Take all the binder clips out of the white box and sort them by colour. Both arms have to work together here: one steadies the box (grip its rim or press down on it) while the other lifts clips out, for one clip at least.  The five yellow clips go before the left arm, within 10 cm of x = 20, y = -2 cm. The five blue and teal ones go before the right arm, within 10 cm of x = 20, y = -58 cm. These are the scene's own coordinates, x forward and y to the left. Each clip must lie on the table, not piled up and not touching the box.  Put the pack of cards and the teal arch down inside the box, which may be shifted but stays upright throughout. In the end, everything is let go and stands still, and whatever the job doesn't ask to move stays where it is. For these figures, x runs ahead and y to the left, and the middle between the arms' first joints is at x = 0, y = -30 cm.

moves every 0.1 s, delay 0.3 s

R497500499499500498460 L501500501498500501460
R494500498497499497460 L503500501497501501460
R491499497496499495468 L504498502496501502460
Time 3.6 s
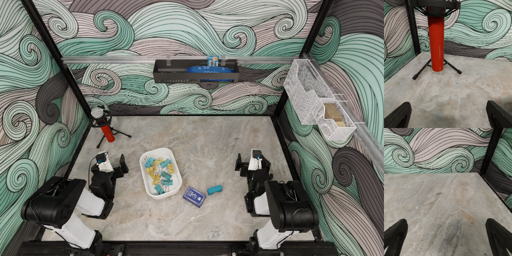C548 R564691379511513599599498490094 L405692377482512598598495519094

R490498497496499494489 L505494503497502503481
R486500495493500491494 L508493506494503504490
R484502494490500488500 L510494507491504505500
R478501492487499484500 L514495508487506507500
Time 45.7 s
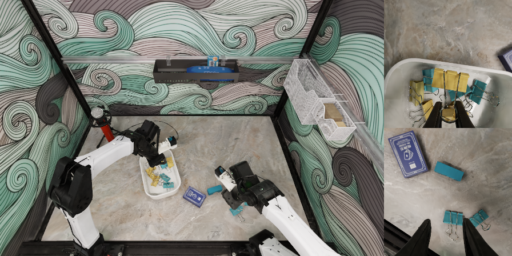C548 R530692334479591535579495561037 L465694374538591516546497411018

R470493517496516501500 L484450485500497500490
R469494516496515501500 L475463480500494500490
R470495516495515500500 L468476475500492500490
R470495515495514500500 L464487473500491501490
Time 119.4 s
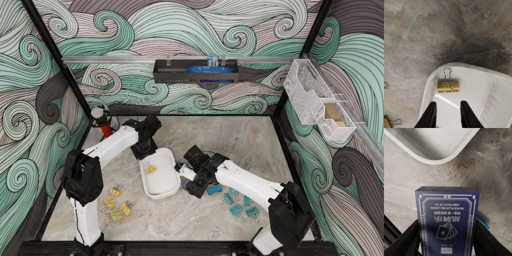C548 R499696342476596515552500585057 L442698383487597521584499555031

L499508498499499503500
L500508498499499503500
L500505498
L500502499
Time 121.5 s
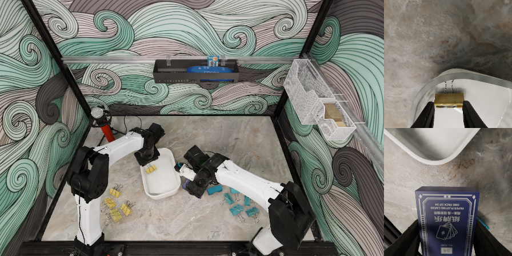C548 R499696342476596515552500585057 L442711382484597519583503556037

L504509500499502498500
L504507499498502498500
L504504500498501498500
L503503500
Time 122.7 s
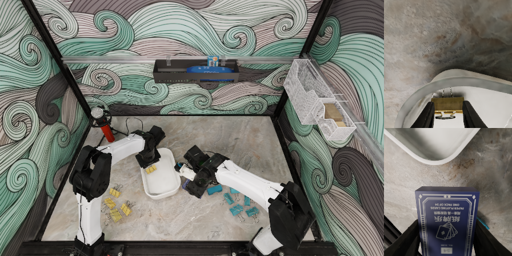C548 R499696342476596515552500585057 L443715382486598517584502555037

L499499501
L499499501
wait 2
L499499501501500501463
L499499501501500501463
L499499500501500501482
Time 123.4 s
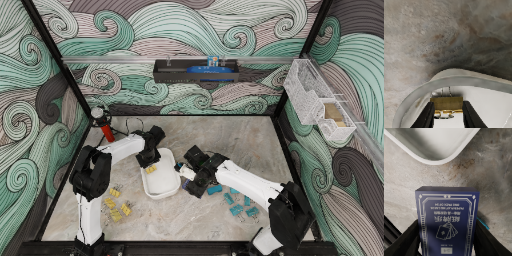C548 R499696342476596515552500585057 L444715382487598517584502554037

L499499500500500500482
L499499500500500500482
L499491500
L499483500
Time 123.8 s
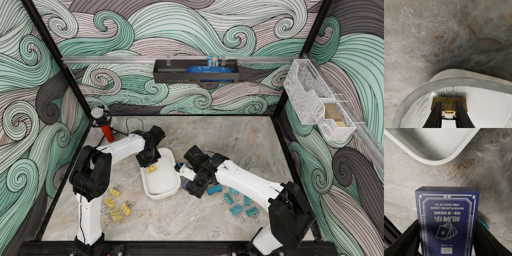C548 R499696342476596515552500585057 L444715382487598518584502554019

L500469501502500500490
L500455502503500499490
L500457500503500499490
R497500503500501500490 L499451499504500499490
R494500505 L498450497
R493499506500503500490 L498451496502500499490
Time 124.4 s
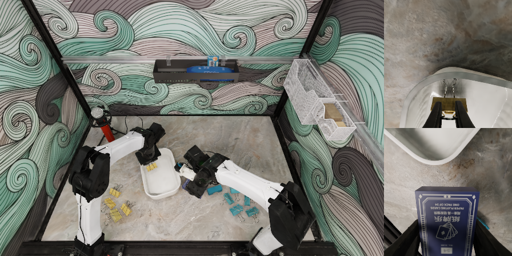C548 R499696342476596515552500585057 L444707383487597519584500554019

R487499511500505500490 L498448496
R482497516501506501490 L497447494502501499490
R480496518502506501490 L497449493
R476496523503509501490 L492452485501503500490
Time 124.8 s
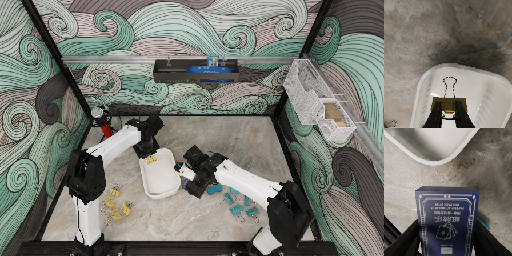C548 R498697343476596514554501584057 L445695384489597522584497554019

R471496527503512501490 L486454477500506500490
R473496525503511501490 L485462475499506500490
R473497526503512502490 L481476470498509500490
R474497527503513502490 L479492466497511500490
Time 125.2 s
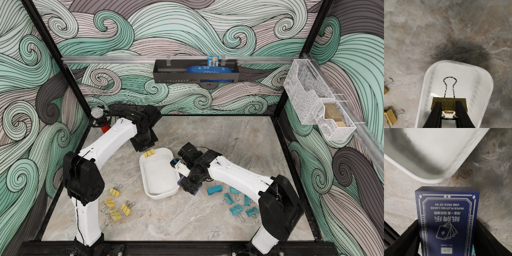C548 R491696348476596516559502581057 L444682383490597524585496552019

R474497528504512501490 L478503464496512500490
R472497529504513501490 L478507465496514499490
R471498528504513501490 L480506469498515498490
R473498527503513501490 L483507471499515498490
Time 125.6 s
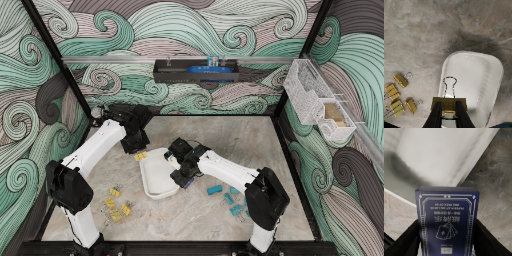C548 R483696355475595520567502574057 L436678372489597521589500545019

R473499527503513501490 L483507470499515498490
R473499528502514501490 L483507470500516498490
R477500525502513500490 L485507474499514498490
R476500525502514501490 L487505478500513498490
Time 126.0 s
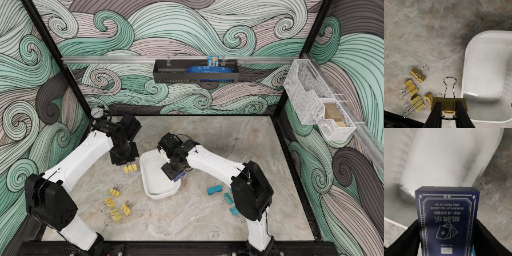C548 R474695363475593525575502567057 L428681362491598518594502534019

R477501524502514500490 L492504483500511497490
R479502523502513500490 L494505486500510497490
R482503520502511499490 L498502491500507498490
R487504515501510498490 L501500497501505498490
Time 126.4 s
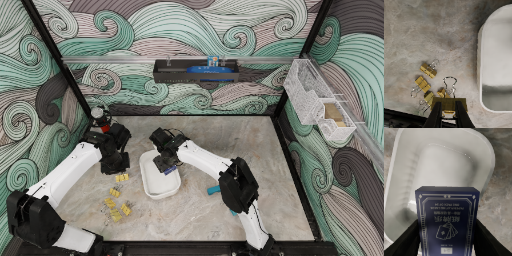C548 R464694371475592530582504558057 L422684353494598517597503523019

R489503514501509498490 L503500499501503498490
R491504512501508498490 L503500499501501498490
R495505509501506498490 L503500499
R496505508501505497490 L503499498
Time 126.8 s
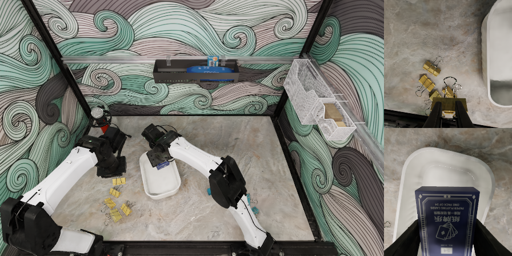C548 R458693377475591533586506550057 L421685352495599516598502518019

R496505507501505497490 L502499498
R495504509502505498490 L502499499
R495505508502505498490
R496506507502504498490
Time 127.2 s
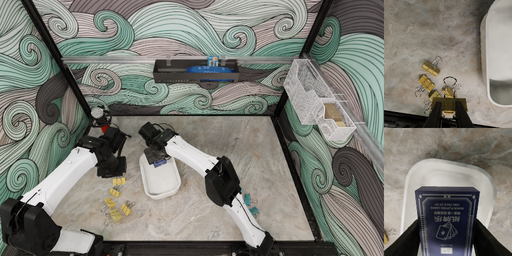C548 R455693379476591534588506547057 L422685351496599517598501517019

R497505506502504497490
R500505504501503497490
R500505504501502497490
R501505503501502497490
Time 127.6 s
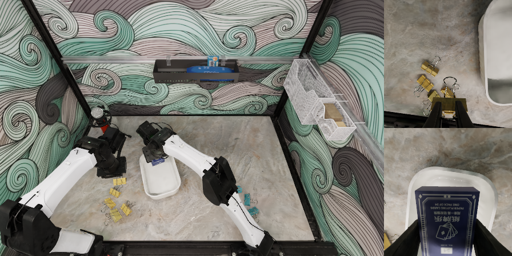C548 R454693380476591535589507544057 L422684351497598517598500517019

R501505503502502497490
R501505503502501497490
R501503501
R501502501
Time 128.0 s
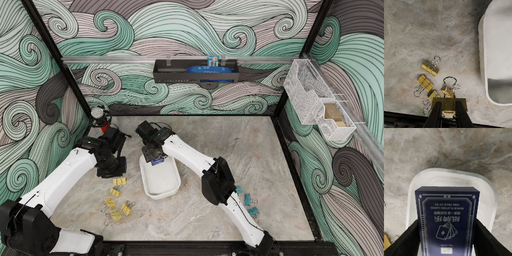C548 R454694381477591536590506543057 L422684351497598517598500517019

hold
hold
hold
hold
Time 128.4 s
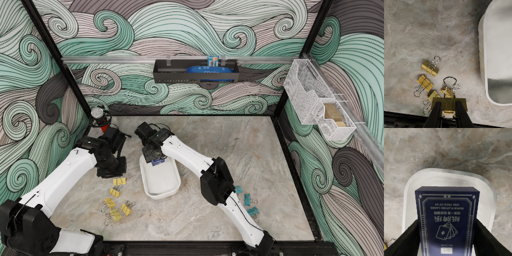C548 R454694381479591537590503543057 L422684351497598517598500517019

R500508500497500498490 L500514499498500502490
R500515499494501495490 L500528499496500503490
R501527498491501493490 L499541497495500505490
R505537495489501491490 L500545499497499506490
R509539492488501490490 L500540502499499506490
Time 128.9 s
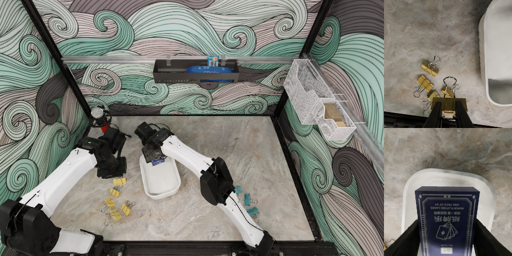C548 R453695382480591536590503543057 L422687350496599515598501517019

R508537492491501493490 L500535504502499504490
R507531493493501496490 L499530507503499503490
R506526493495501499490 L499528506503499502490
R500509499499501503490 L500521506503499502490
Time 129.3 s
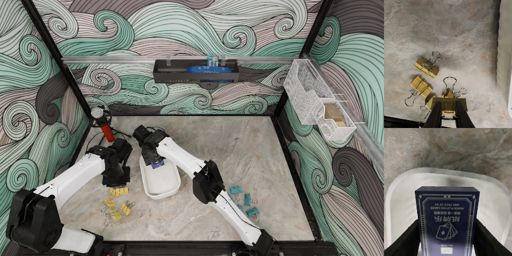C548 R453707382488595530591498542057 L422702348492599509598507517019

R495499503502501506490 L500518506503499502490
R492489505503501507490 L500514505503500502490
R494491504502500506490 L500514504
R496493502501500505490 L499512502
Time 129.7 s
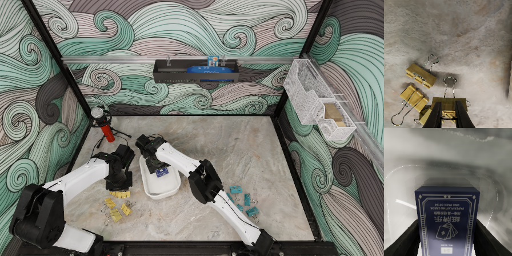C548 R456720380495597524591495542057 L422709348491599510598507518019

R498495500501500504490 L499511502
R499496500500500504490 L499509502
R499499500500500503490 L499507503501499502490
R499502500 L499505503502499501490
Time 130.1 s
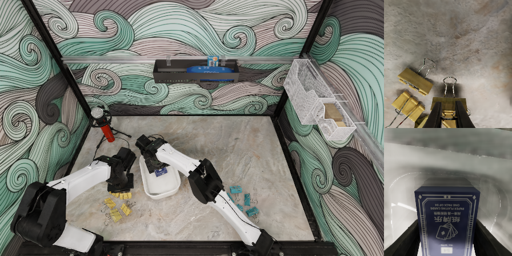C548 R455720381492596526591496542057 L422713348491599512598507517019

R499502500 L499504502
R499502500 L498503501
R499502499 L498501501
R499502500 L498500502
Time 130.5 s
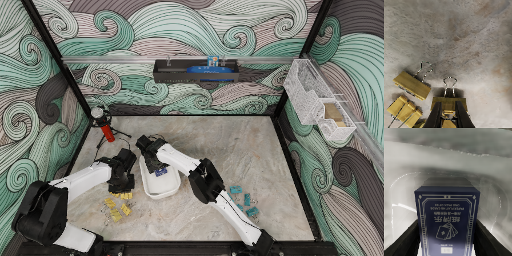C548 R455720381491596527591497542057 L422715348492599513598506518019

R499502500 L498500501
R499502500
R499502500
R499502499
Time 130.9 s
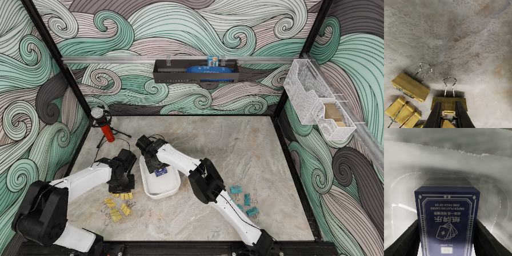C548 R455720381491596527591497542057 L422715349492599513598506518019

R499502499
R499502500
R499502499
R499502500
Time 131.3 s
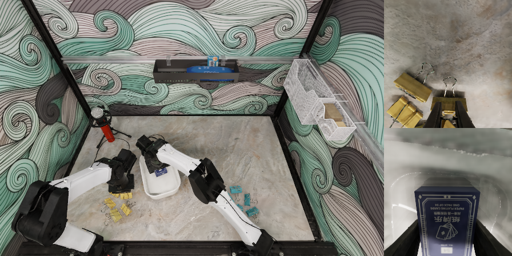C548 R455720381491596527591497542057 L422715349491599514598507519019

R499502500499500502515 L501500500500501500514
R499502499498500502514 L501500500501500500514
R499502499498500502513 L500500500501500500512
hold
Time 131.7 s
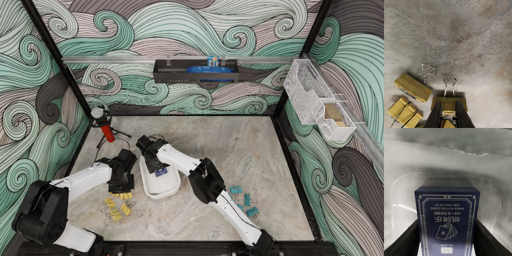C548 R455720381491596527591497542057 L422715349490599514598507518019

R501498499
R502499499
R502488499501500501500 L500491499
R502479499502500502500 L501481500
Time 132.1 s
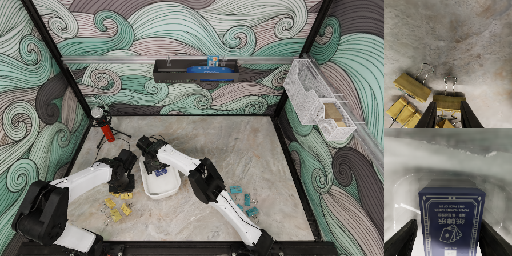C548 R454721380489596526591499542070 L422715349490599514598507518031

R502459499504500505500 L502464501
R501439500506500508500 L504449503
R514432495507500509516 L505446503501500500540
R529435490506501508516 L503452498499500500540
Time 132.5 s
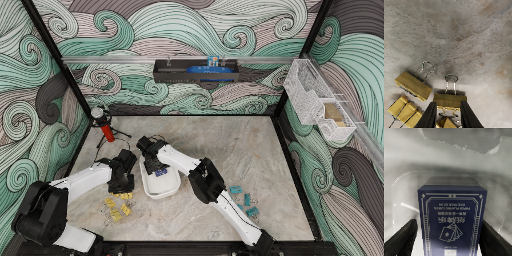C548 R454720379489596525591500542070 L422713348490599513598508518031

R541456485503502504509 L500471493497500501540
R541472489503503503500 L498485491496500501523
R536486491502502502500 L498492492497500501515
R536492489502501501500 L499493496
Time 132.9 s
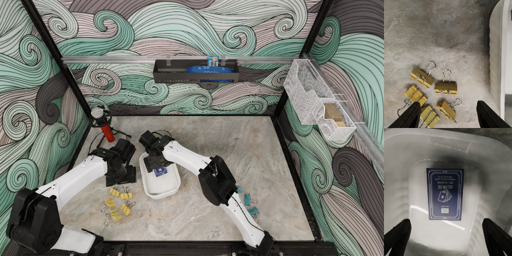C548 R462703375483594529591504541086 L424698351491598517598506519079

R535489489502501501500 L501492500
R534485489503501501500 L501492501
R534482490503501502500 L502493502
R536484489503501501500 L501495501
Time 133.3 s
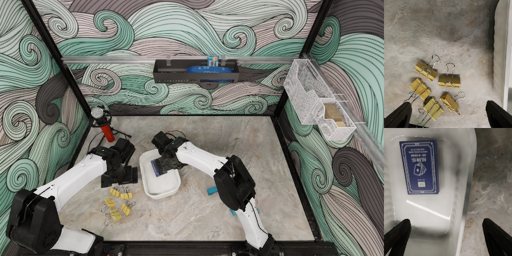C548 R476703369486595527592503538086 L423698349490599513598508518093

R537487489 L501497501
R538489488502500500500
R538490487502500500500
R537490487501500500500
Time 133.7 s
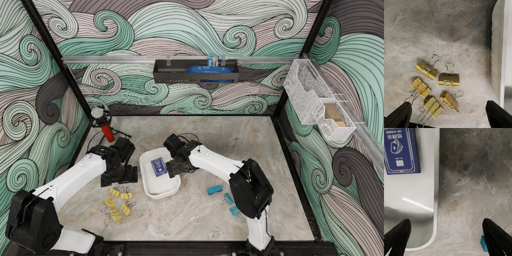C548 R488700364487595528594502535086 L423697349490599514598507518093

R537490486501500500500
R538491486501500499500
R538493484
R540494483500500498500
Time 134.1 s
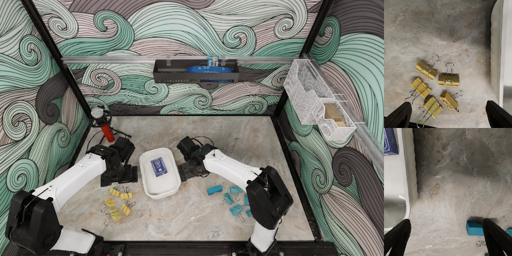C548 R500698359488595528594502533086 L423696349490599514598507518093

R540495483
R537496483499500497500
R527497486
R520503489499498498500
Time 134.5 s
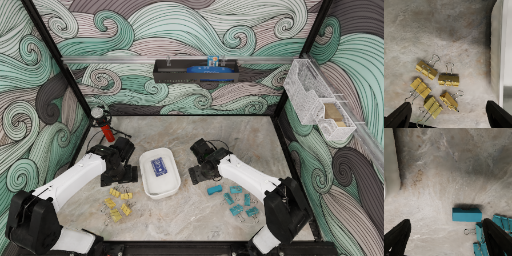C548 R513697355489595528595502530086 L423696349490599514598507518093

R518509491499498498500
R517511492
R513508496
R507503500502498500500
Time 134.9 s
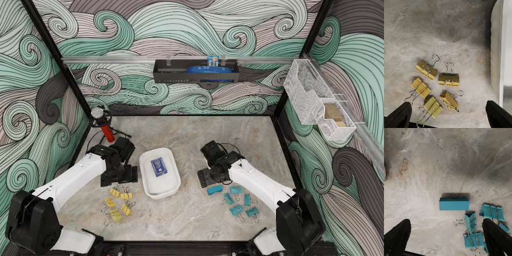C548 R520698351491596527596501529086 L423696349490599514598507518093

R503502502
R501504503
R501506503
R501507503
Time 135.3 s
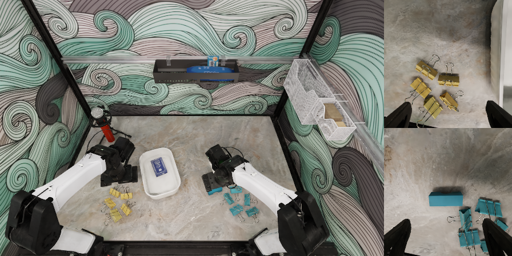C548 R524701350493596526596499529086 L423696349490599514598507518093

R500507503
R500505503
R501503502
R501502502
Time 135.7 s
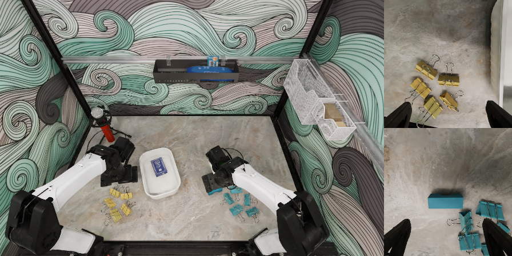C548 R524702350492596527596500529086 L423696349490599514598507518093

R501502501
R502503501
R502503500
R502503500
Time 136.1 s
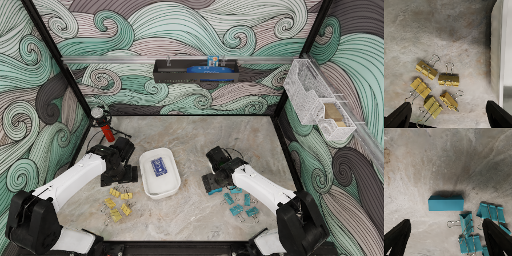C548 R523703350491596528596500530086 L423696349490599514598507518093

R501502500
hold
hold
hold
hold
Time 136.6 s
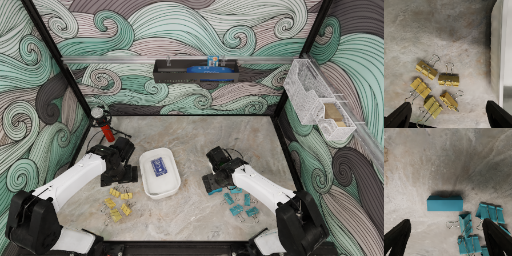C548 R524703350492596528595499530086 L423696349490599514598507518093

R499508500
R498517500500501500500
R498526500
R497527501
R495522503501502501500
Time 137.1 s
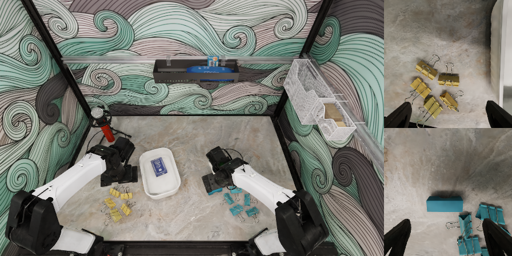C548 R524705350492596528595499531086 L423696349490599514598507518093

R494512505502502502500
R494509505503502502500
R495508503502502502500
R497510501
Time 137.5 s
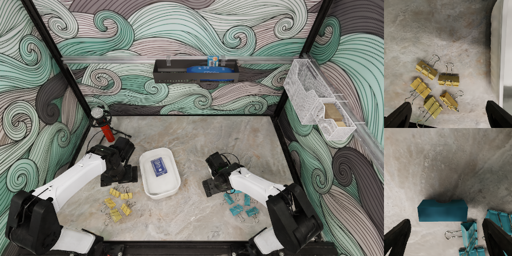C548 R524714350493597525595499530086 L423696349490599514598507518093

R497510501
R497508501
R497508501
R497508500
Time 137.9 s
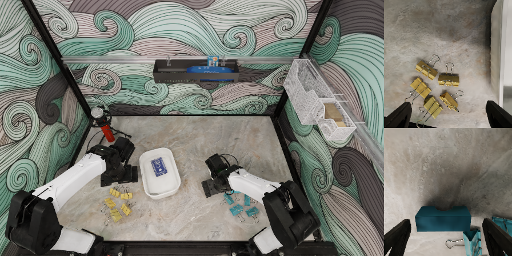C548 R524717350493596526596499530086 L423696349490599514598507518093

R498508499
R498505500
R497502500
R497501500
